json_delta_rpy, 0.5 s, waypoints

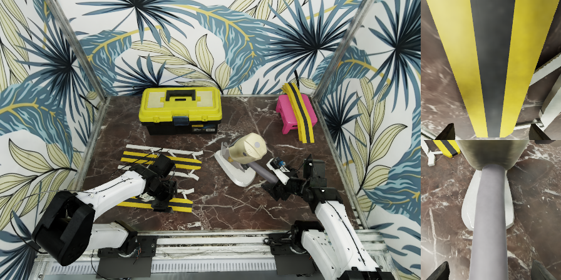R 209 -218 100, 51 56 -65, 73 -68 -1, 75. L 150 154 30, -5 -31 -95, 99 -15 0, 67. Camera -140 24 891, 56 -2 -83, -2 -100 1

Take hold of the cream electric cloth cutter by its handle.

{"right": {"position": {"x": 1.7, "y": 0.1, "z": 3.1}, "rotation": {"roll": -0.2, "pitch": -0.4, "yaw": -0.1}, "grip": 0.83}, "left": {"position": {"x": 0.1, "y": 0.2, "z": 0.0}, "rotation": {"roll": 0.1, "pitch": -0.1, "yaw": 0.0}, "grip": 0.76}}
